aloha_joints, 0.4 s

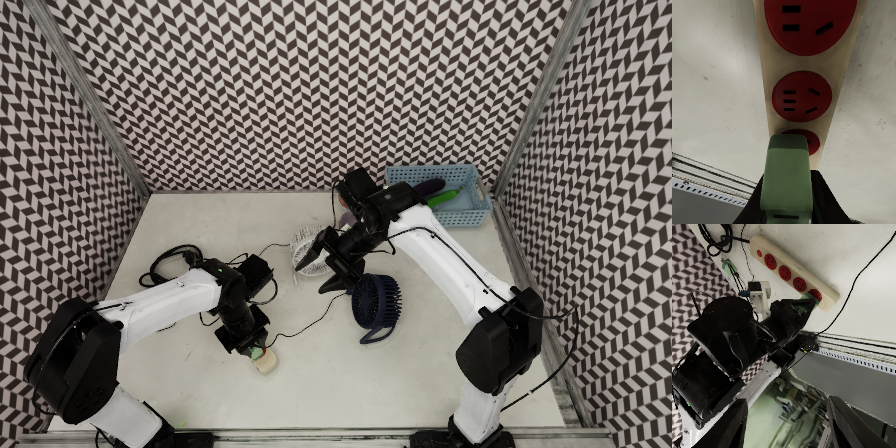R joints 32 101 103 -74 -45 60, 254 -4 268, -20 72 -67, -42 -68 -60, 60. L joints -34 92 59 -61 11 -76, 192 137 66, -18 -13 -98, 66 -75 -2, 26. Camera -115 -55 875, 64 1 -77, 0 -100 -1
[-0.597, 1.610, 1.032, -1.057, 0.195, -1.321, 0.27, 0.565, 1.768, 1.801, -1.288, -0.788, 1.039, 0.63]

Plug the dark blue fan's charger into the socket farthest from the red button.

[-0.597, 1.631, 1.009, -1.039, 0.181, -1.322, 0.00, 0.565, 1.768, 1.801, -1.288, -0.788, 1.039, 0.63]
